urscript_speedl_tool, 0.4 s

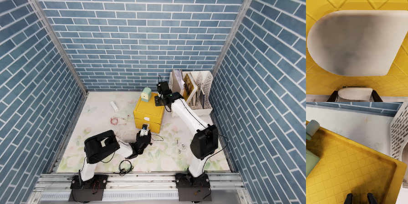R 62 654 559, -14 77 63, 98 2 20, 18. L -30 851 430, 22 38 90, 97 0 -23, 36. Camera 891, 1 77 64, 100 -2 0

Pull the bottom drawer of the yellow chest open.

speedl(in_tool([0.000, 0.001, 0.000, 0.00, 0.00, 0.00]), a=5) # right
rq_move(208) # right
speedl(in_tool([-0.052, -0.005, -0.122, 0.00, 0.00, 0.00]), a=5) # left
rq_move(255) # left
